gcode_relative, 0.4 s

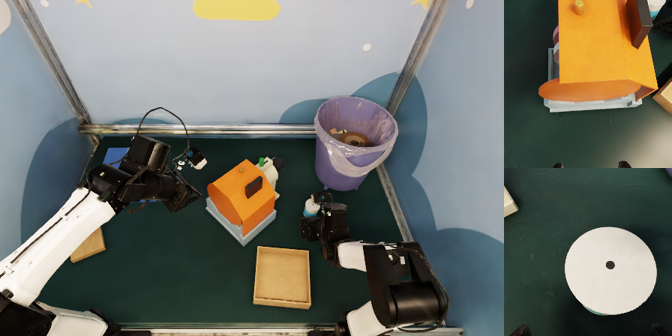R 357 -261 38, 76 14 -64, 17 -99 -1, 73. L 307 97 263, 44 -50 -74, -75 -66 0, 33. Camera -133 -43 882, 64 -2 -76, 0 -100 2

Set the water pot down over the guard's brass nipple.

T1 G91 G1 X13.7 Y1.3 Z-9.5 A0.3 B-0.2 C0.4 S73.6
T2 G91 G1 X0.0 Y0.0 Z0.0 A0.0 B0.0 C0.0 S34.5
